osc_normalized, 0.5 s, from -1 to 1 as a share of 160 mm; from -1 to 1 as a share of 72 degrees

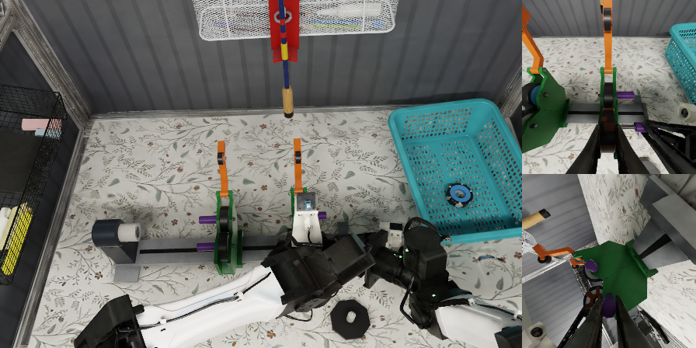R 316 -104 117, 54 77 -33, -50 -2 -87, 16. L 311 -31 170, 76 4 -65, 2 -100 -3, 18. Camera -16 -7 924, 53 7 -85, 2 -100 -7

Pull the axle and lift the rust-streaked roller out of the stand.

[-0.005, 0.049, -0.011, 0.000, 0.000, 0.000, 0.76, 0.002, 0.006, 0.000, 0.002, -0.001, 0.001, 0.72]
